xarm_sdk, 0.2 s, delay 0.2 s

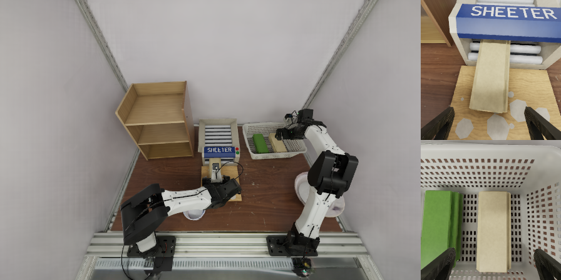R 534 -404 137, 53 2 -85, 4 -100 0, 90. L 288 22 88, 80 6 -59, 7 -100 -1, 90. Camera -42 39 795, 64 1 -77, 0 -100 -1
right.set_servo_cartesian([534.2, -404.4, 137.1, 179.8, -31.8, 2.5])
right.set_gripper_position(845)
left.set_servo_cartesian([287.7, 21.8, 87.5, -178.9, -53.6, 3.0])
left.set_gripper_position(844)

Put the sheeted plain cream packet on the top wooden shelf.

right.set_servo_cartesian([535.1, -403.4, 130.5, 180.3, -31.3, 2.1])
right.set_gripper_position(847)
left.set_servo_cartesian([287.8, 21.7, 87.6, -179.1, -53.5, 3.1])
left.set_gripper_position(850)
